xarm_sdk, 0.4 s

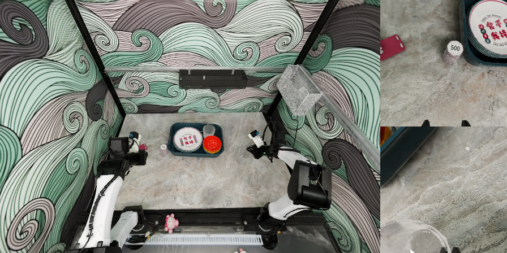R 368 -299 90, 52 47 -71, 56 -82 -13, 7. L 260 284 214, 64 -19 -74, -8 -98 18, 29. Camera -125 53 884, 65 0 -76, 0 -100 0
right.set_servo_cartesian([368.3, -298.7, 90.5, -169.9, -43.5, 27.3])
right.set_gripper_position(61)
left.set_servo_cartesian([260.4, 284.2, 214.0, 166.3, -40.1, 4.0])
left.set_gripper_position(262)

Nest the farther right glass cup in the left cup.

right.set_servo_cartesian([407.3, -258.4, 188.0, -171.2, -43.8, 25.8])
right.set_gripper_position(0)
left.set_servo_cartesian([260.4, 284.1, 214.2, 166.4, -40.1, 4.0])
left.set_gripper_position(269)
